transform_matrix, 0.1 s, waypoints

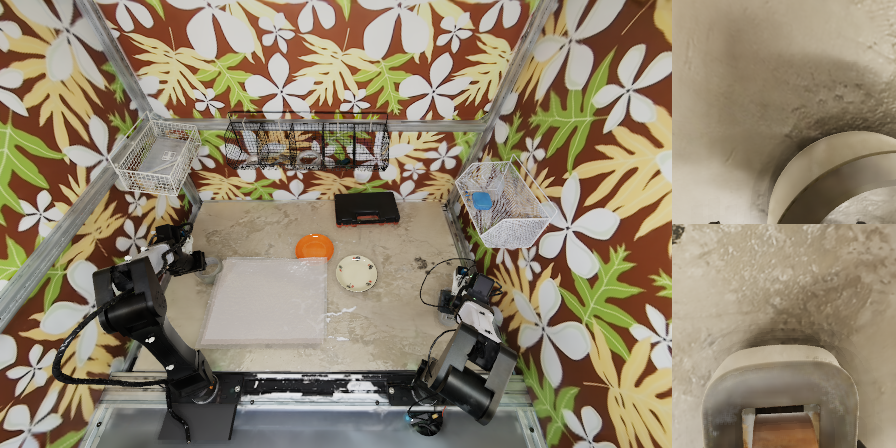R 250 -436 48, 49 -12 -86, -24 -97 1, 54. L 376 450 45, 34 8 -94, 26 -97 1, 53. Camera -114 -62 906, 63 1 -78, 1 -100 0
right matrix: 0.839 -0.236 0.490 0.250 -0.201 -0.972 -0.125 -0.436 0.506 0.006 -0.863 0.048; gripper: 0.054
left matrix: 0.903 0.258 0.343 0.376 0.246 -0.966 0.079 0.450 0.352 0.013 -0.936 0.045; gripper: 0.053

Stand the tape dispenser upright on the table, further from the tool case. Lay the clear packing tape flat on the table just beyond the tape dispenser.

right matrix: 0.835 -0.231 0.500 0.251 -0.196 -0.973 -0.121 -0.435 0.515 0.003 -0.857 0.049; gripper: 0.013
left matrix: 0.920 0.245 0.306 0.369 0.231 -0.969 0.082 0.450 0.316 -0.005 -0.949 0.033; gripper: 0.054
